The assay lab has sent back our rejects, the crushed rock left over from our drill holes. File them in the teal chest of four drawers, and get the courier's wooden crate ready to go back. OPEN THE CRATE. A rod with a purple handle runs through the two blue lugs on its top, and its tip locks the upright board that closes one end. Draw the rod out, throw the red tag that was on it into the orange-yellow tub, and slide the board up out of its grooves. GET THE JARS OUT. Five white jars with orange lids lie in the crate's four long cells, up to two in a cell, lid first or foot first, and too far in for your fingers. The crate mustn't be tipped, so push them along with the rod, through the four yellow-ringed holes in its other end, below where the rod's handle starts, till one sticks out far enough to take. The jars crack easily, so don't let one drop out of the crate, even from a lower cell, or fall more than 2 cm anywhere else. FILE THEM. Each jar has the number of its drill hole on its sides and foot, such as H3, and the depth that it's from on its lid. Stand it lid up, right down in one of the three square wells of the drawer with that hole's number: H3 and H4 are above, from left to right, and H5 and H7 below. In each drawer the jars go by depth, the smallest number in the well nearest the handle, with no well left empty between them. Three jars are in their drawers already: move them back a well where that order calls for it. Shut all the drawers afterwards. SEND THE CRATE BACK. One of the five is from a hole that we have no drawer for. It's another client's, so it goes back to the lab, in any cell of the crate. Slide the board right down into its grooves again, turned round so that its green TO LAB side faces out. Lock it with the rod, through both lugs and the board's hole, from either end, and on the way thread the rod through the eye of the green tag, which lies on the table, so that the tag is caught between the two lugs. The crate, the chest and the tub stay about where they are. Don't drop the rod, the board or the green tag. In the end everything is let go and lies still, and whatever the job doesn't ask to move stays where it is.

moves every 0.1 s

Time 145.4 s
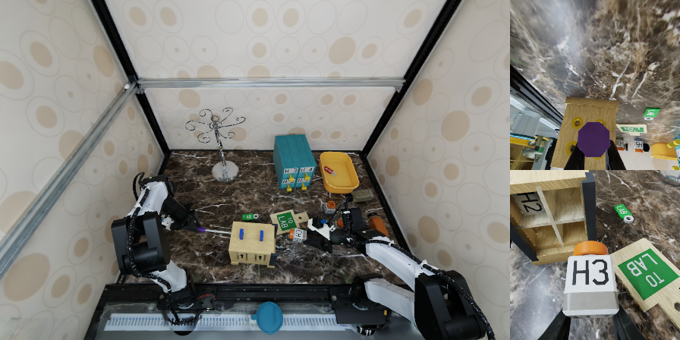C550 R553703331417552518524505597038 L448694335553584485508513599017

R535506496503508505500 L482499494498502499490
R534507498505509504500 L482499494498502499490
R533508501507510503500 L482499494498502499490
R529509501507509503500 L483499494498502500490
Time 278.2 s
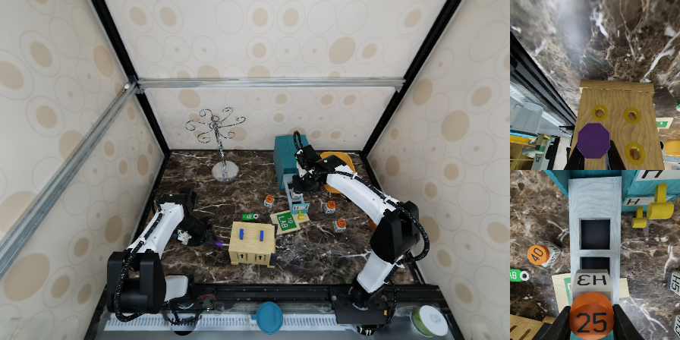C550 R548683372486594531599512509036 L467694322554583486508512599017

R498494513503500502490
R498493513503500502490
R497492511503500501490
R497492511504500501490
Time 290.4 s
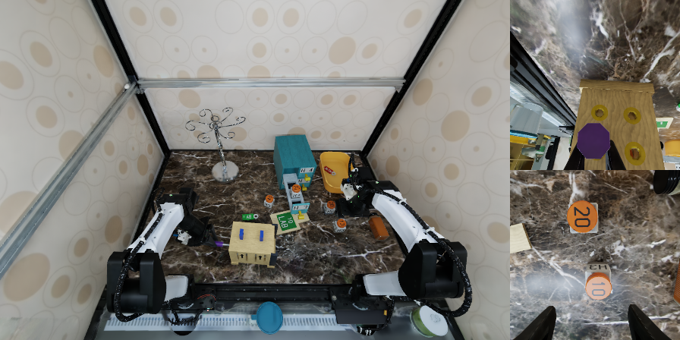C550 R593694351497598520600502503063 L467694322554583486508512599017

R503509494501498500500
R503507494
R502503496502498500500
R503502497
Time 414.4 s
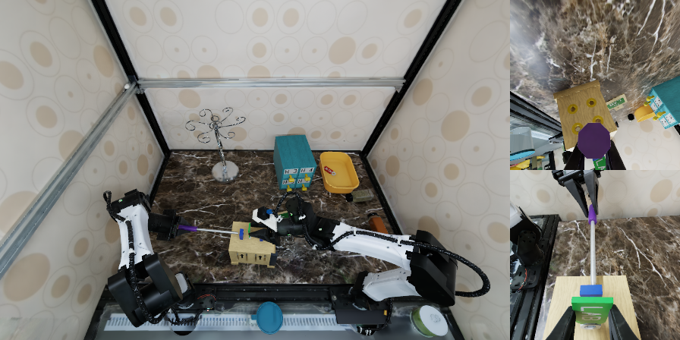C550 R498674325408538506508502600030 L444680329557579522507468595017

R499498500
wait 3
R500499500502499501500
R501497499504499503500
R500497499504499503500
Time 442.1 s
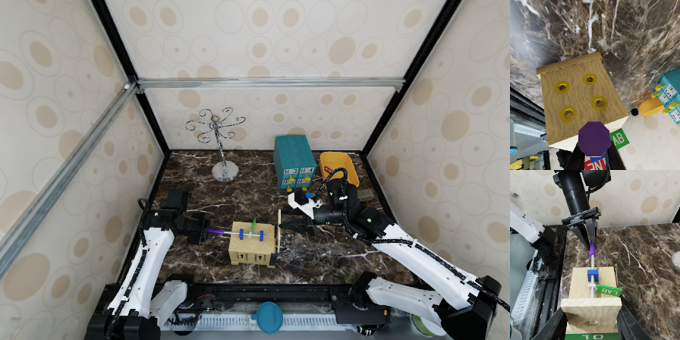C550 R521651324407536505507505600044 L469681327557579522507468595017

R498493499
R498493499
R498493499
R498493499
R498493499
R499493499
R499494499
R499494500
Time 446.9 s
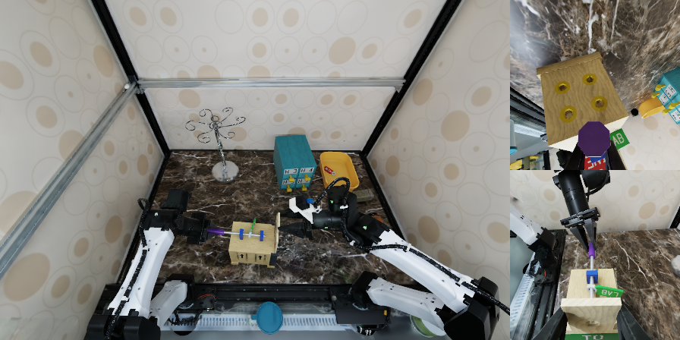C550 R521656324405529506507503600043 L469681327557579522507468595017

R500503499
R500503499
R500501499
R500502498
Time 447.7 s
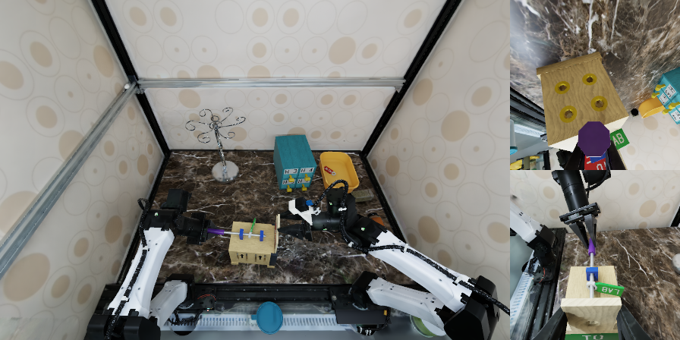C550 R521658324405529506507503600043 L468681327557579522507468595017

hold
hold
hold
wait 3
R500501499502499502490
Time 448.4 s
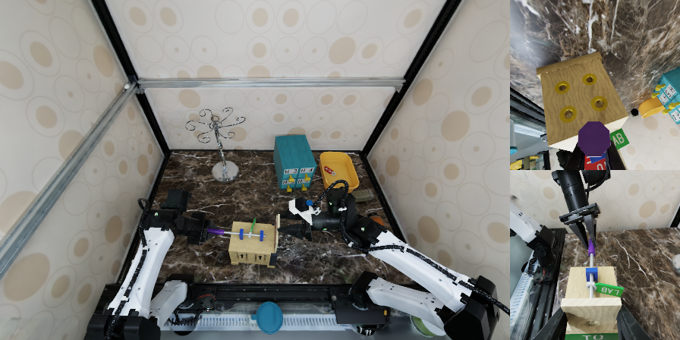C550 R521658324405529506507503600043 L468681327557579522507468595017

R501502499504498504490
R501509500504499503490
R500513500504499503490
R499517501503499503490
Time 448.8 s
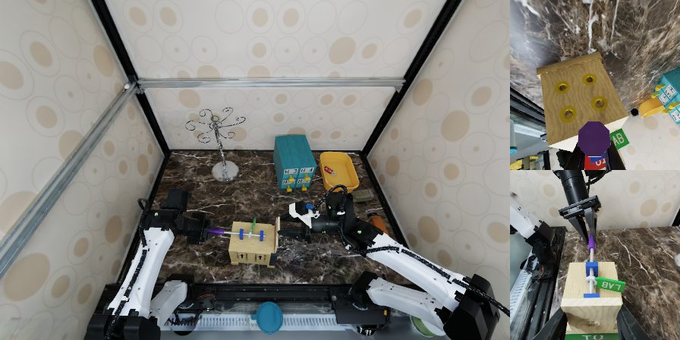C550 R521664324404528506507503600043 L468681327557579522507468595017

R498521501503499502490
R498522502
R498522501502500501490
R499514501
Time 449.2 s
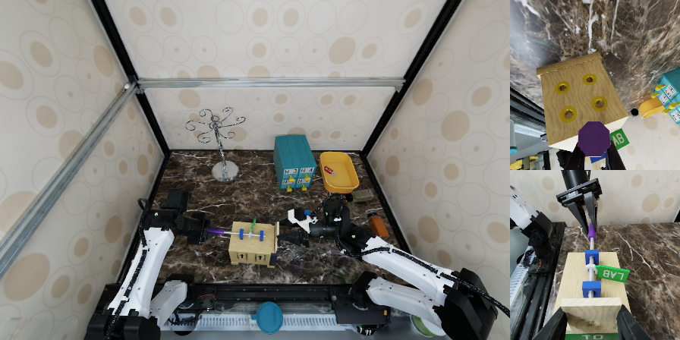C550 R522671324404527506507503600043 L468681327557579522507468595017

R499511501502500500490
R499514501
R499516501
R500518500499500497490
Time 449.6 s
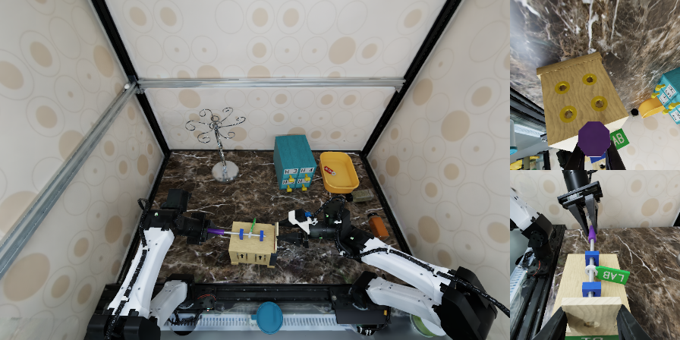C550 R521672324403524506506501600043 L468681327557579522507468595017

R501521500498500496490
R501523499498501495490
R502521499498501495490
R502521498497501495490
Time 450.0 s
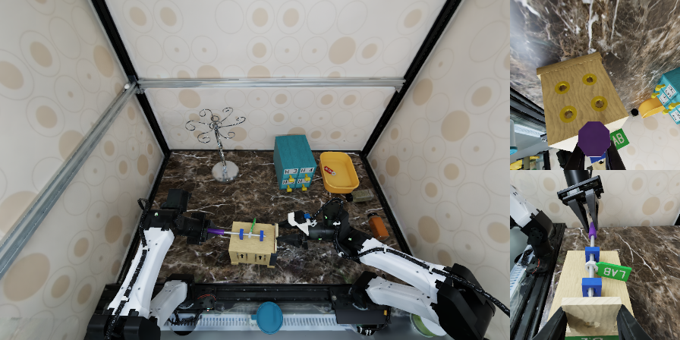C550 R521674324403524505506501600044 L468681327557579522507468595017

R502521498497501495490
R502520498497501495490
R502519499497501494490
R502519499497501494490
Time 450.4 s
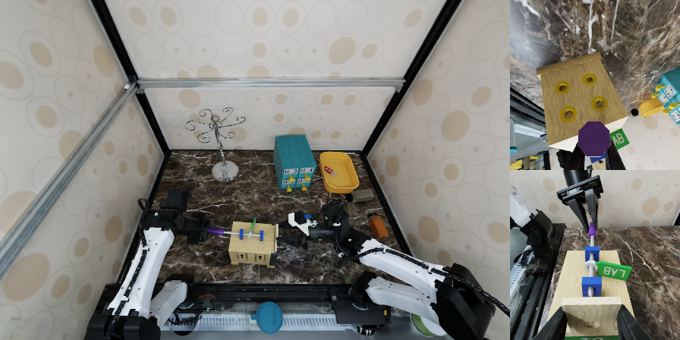C550 R521675324403524506506501600044 L468681327557579522507468595017

R502519498497501494490
R502518498497501494490
R502516499497501495490
R503516499497501495490
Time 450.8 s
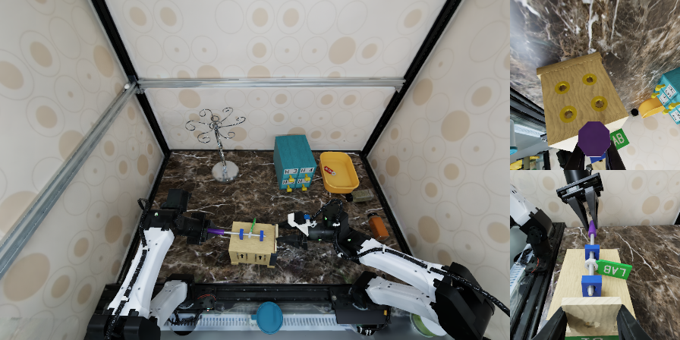C550 R521676324403524506506501600044 L468681327557579522507468595017

R503515499497501495490
R502513498497501495490
R502512498496500496490
R503512498496501496490
R500505500497501496490
R496499499497501496490
R496498500497502496490
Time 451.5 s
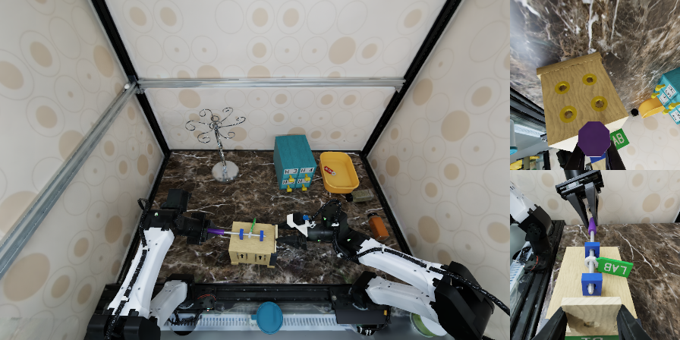C550 R521676324404526506507501600044 L468681327557579522507468595017

R497498501497502497490
R499501501497501498490
R500504499497500498490
R501506499497500498490
R501509498497500498490
R501510498497500498490
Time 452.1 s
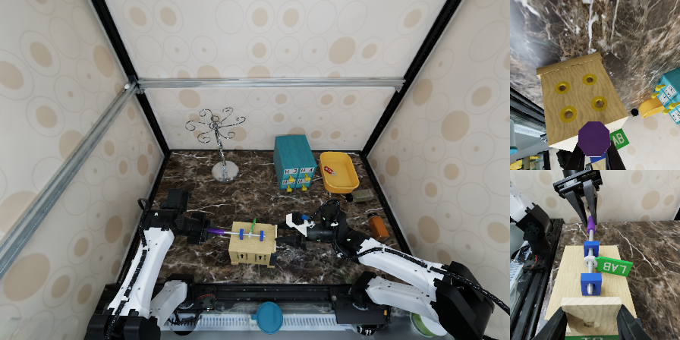C550 R521677324404527507507501600044 L468681327557579522507468595017

R501510498497500498490
R501506499
R500503500
R500503500
R500503500
R500503500
R500503500
R500503500
R500503500
R500503500 L503500501500499500490
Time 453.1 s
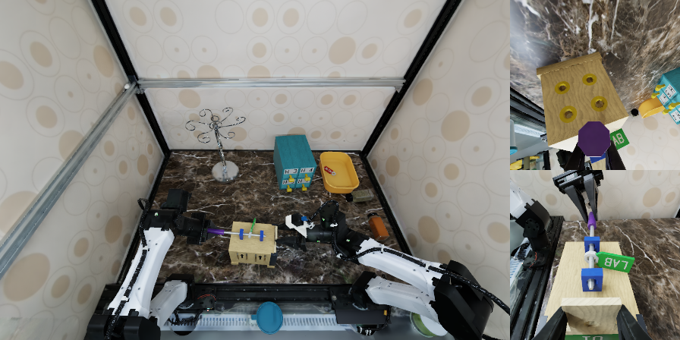C550 R521678323404528506507501600044 L469681327557579522507468595017

R500503500 L505500502
R500503500 L506500502500498500490
R500503500 L507500502
R500503500 L507500502
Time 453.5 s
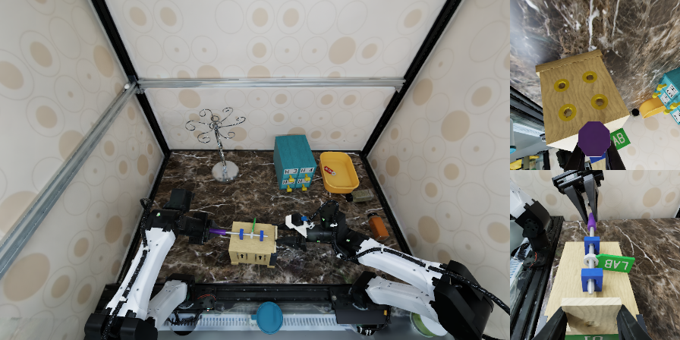C550 R521678323404528506507501600044 L470681327557579522507469595017

R500503500 L506501502
R500503500 L507501502
R500503500 L508501501
R500503500 L507501502
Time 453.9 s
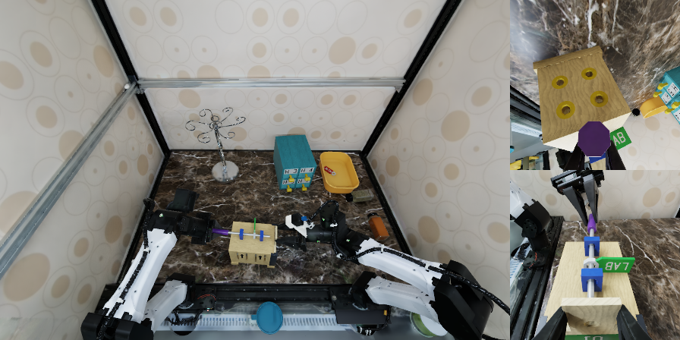C550 R521678323404528506507501600044 L473681327556580522507469595017

R500503500 L507501502
R501503500 L508502501
R501503500 L508501502
R500503499 L508501502
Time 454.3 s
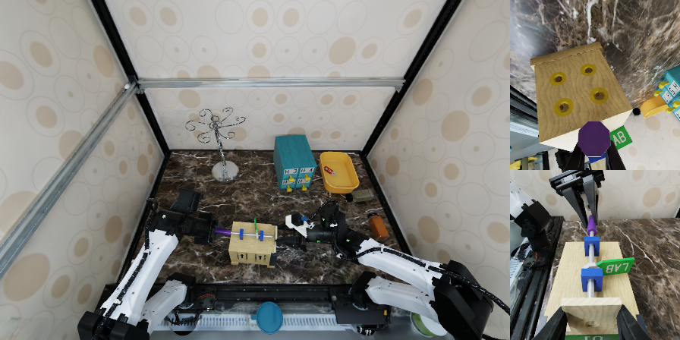C550 R521678323404528506507501600044 L475681326556580522507469595017

R500503499 L508502501
R500503499 L508502502
R501503500 L508502502
R501503500 L508501502
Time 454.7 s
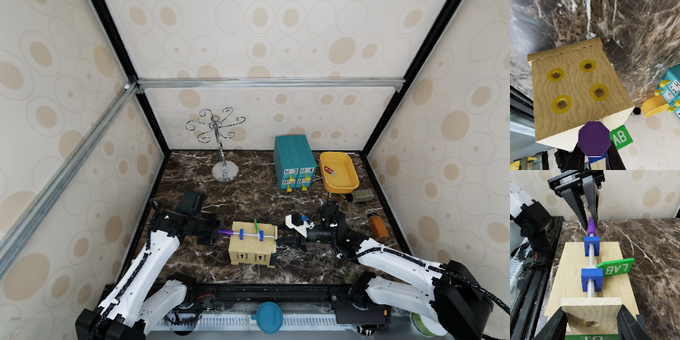C550 R521678323404528506507501600044 L477681326556580522507469595017

R501503500 L507501502
R500503499 L508502502
R500503499 L509502502
R500503499 L508502502
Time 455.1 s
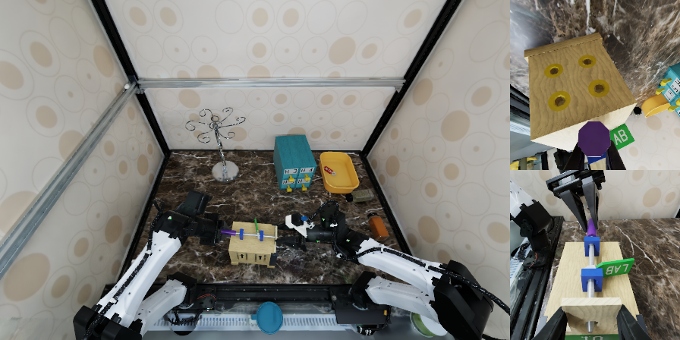C550 R521678323404528506507501600044 L480681326556580522507468595017

R501503500 L508502501
R501503500 L508502499500499499490
R501503500 L509503498
R500503499 L506503499
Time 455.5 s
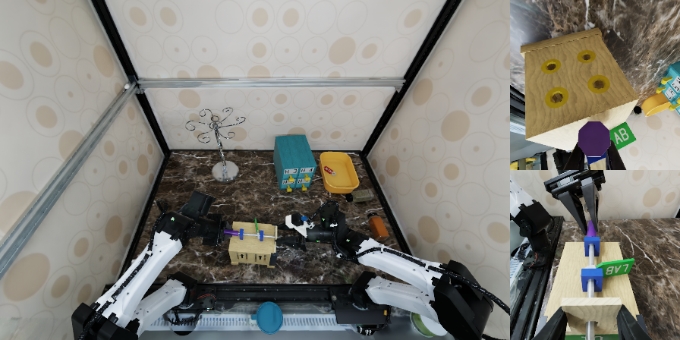C550 R521678323404528506507501600044 L482681326556580523507468594017

R500503499 L504502499
R500503499 L502503499
R501503500 L502503499
R501503500 L502503499
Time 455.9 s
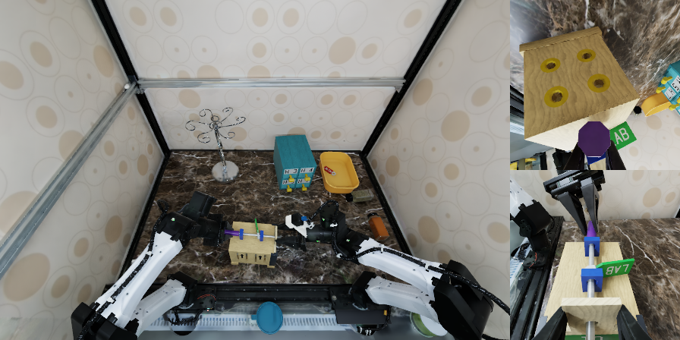C550 R521678323404528506507501600044 L482681326556580523507468594017

R501503500 L502502499
R500503499 L501502500
R500503499
R500503499
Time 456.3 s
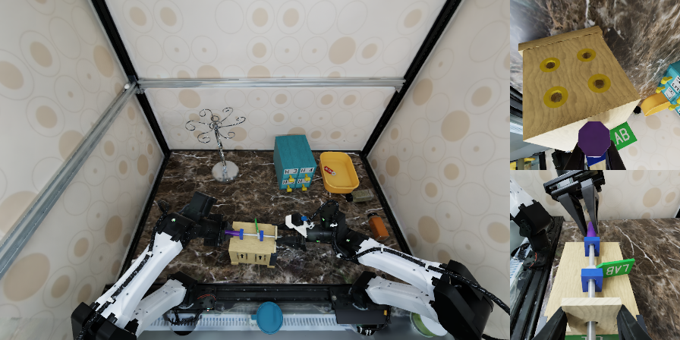C550 R521678323404528506507501600044 L482681326556579523506468594017

R501503500
R501503500498500500524 L500501499499500500519
R501503499498500499524 L500501499499500500519
R500503499498500499521 L500500500499500500516
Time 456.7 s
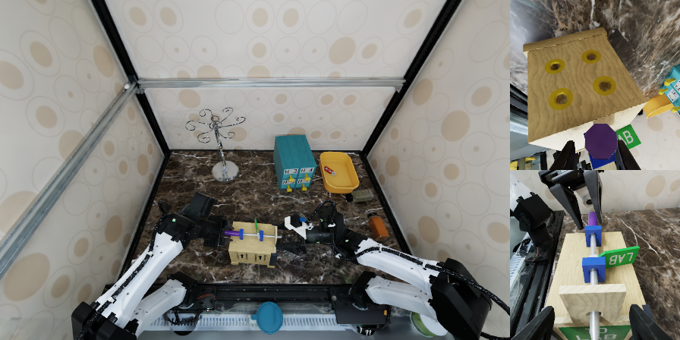C550 R522683322406533505508507599066 L482682325556580521507470595034

R498489501503500503500 L501497503
R496480504506500506500 L502496504
R496480504507499506500 L502495504
R508479497503497504500 L495487492498502498500
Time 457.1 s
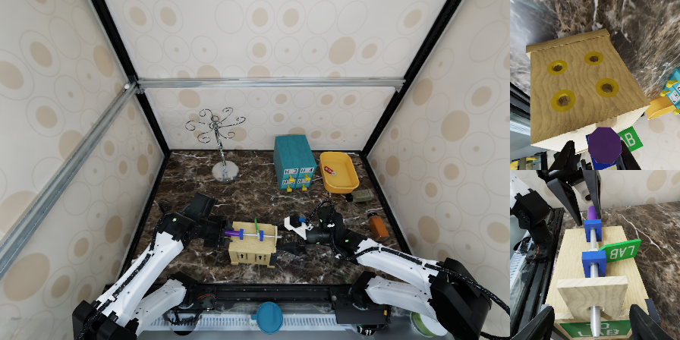C550 R522683322406533505508508599066 L482682324556581520507471595034

R518480491499495501500 L490481482495503498500
R522483486496493499500 L487478477494505498500
R525475492500495500500 L484468487500502499500
R528468498504499502500 L482459500505500500500
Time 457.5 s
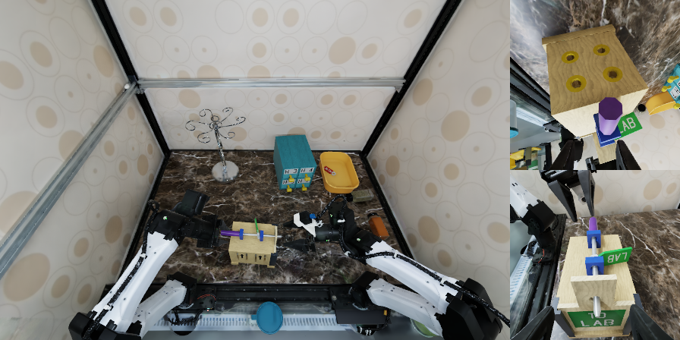C550 R529675323405531506509507599066 L478675322557580519507473596034

R521473499504499502500 L488467503506500500500
R510484495503497501500 L494482500504501501500
R501499492499495499500 L498497494
R500504492497496499500 L499500495
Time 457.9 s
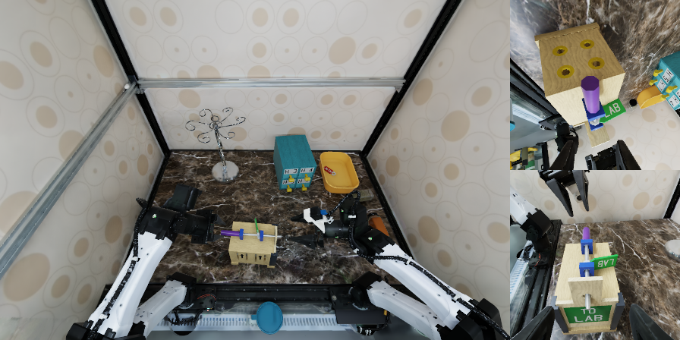C550 R533669324405528510511503599066 L476668323557579523506469595034

R499502494498496499500 L499499498
R499501495499496500500
R499501496
R499498498
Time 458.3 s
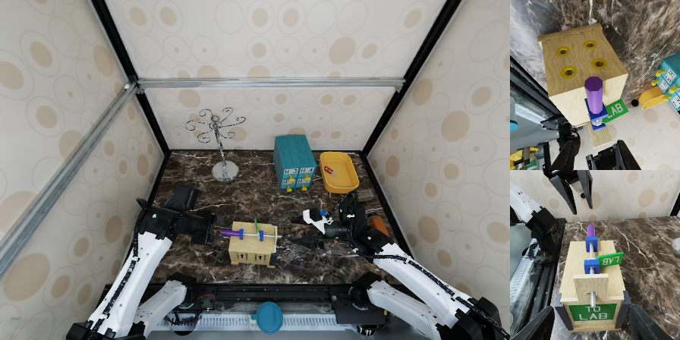C550 R533670323404529506508504600066 L476669322557580522507469595034

R500498499 L500498501
R500498500 L500498501
hold
hold
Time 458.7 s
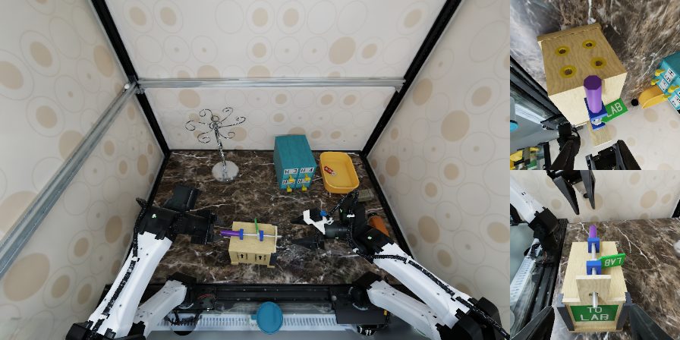C550 R533670322404528505507504600066 L476668322557579522507469595034

hold
hold
hold
hold
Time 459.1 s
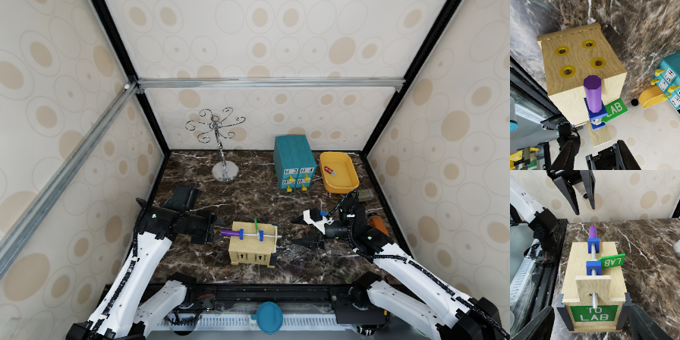C550 R533670322404528505507504600066 L476668322557579522507469595034

hold
hold
hold
hold
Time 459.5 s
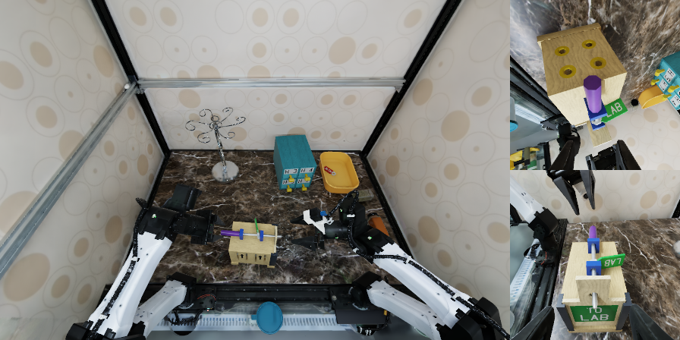C550 R533670322404528505507504600066 L476668322557579522507469595034

hold
hold
hold
hold
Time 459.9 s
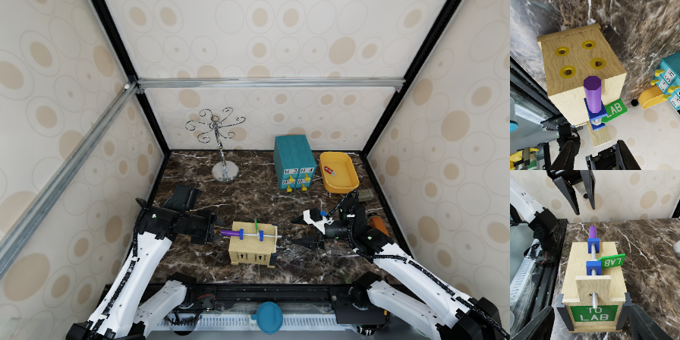C550 R533670322404528505507504600066 L476668322556579522507469595034

done
